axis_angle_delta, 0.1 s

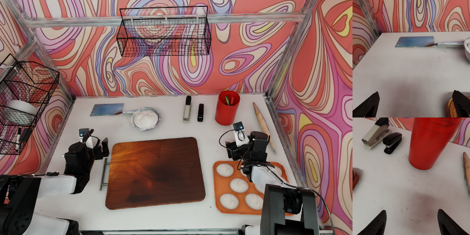R 385 -306 98, 81 17 -56, 29 -95 13, 73. L 374 312 94, 91 17 -37, 16 -99 -7, 99. Camera -100 -99 854, 63 5 -78, 4 -100 -4

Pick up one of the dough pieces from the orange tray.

right position: -2.3 1.1 0.3; rotation: -0.33 0.43 0.84 16.7; gripper: 7.2
